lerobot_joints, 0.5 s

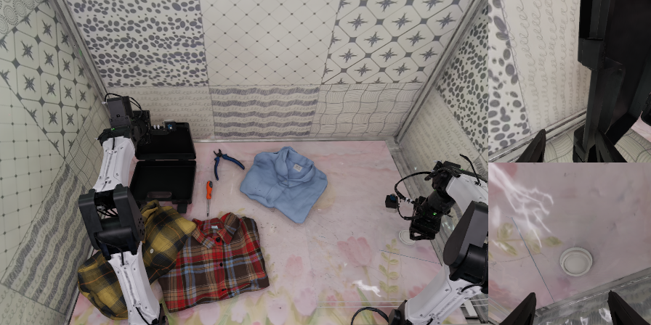R joints -26 103 75 -62 0 -87, 291 -448 80, -1 0 -100, 87 -50 -1, 73. L joints 12 122 115 -26 10 96, 605 405 245, 84 0 -54, -54 -1 -84, 49. Camera -112 77 893, 64 0 -77, -1 -100 -1
{"right_j1.pos": -25.7, "right_j2.pos": 103.2, "right_j3.pos": 75.4, "right_j4.pos": -62.1, "right_j5.pos": 0.3, "right_j6.pos": -86.6, "right_grip.pos": 78, "left_j1.pos": 11.7, "left_j2.pos": 122.3, "left_j3.pos": 115.1, "left_j4.pos": -25.7, "left_j5.pos": 9.6, "left_j6.pos": 96.5, "left_grip.pos": 53}

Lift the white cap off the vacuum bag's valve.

{"right_j1.pos": -26.1, "right_j2.pos": 106.5, "right_j3.pos": 71.6, "right_j4.pos": -52.5, "right_j5.pos": 0.4, "right_j6.pos": -86.8, "right_grip.pos": 79, "left_j1.pos": 11.7, "left_j2.pos": 124.9, "left_j3.pos": 119.2, "left_j4.pos": -28.2, "left_j5.pos": 9.4, "left_j6.pos": 96.6, "left_grip.pos": 53}
